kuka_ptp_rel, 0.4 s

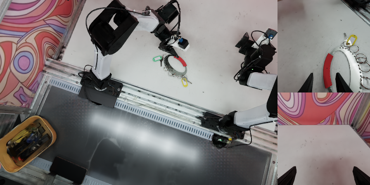R joints 4 99 26 54 9 1, 419 -311 98, 95 -12 -30, -11 -99 3, 96. L joints -31 109 60 -20 51 73, 258 1 61, -21 -78 -59, -94 33 -11, 39. Camera -113 76 882, 15 5 -99, 33 -95 0

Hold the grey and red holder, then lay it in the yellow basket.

L: PTP_REL {A1 -1.78, A2 3.25, A3 3.84, A4 -3.81, A5 1.25, A6 4.15}
L: GRIP(37.8)
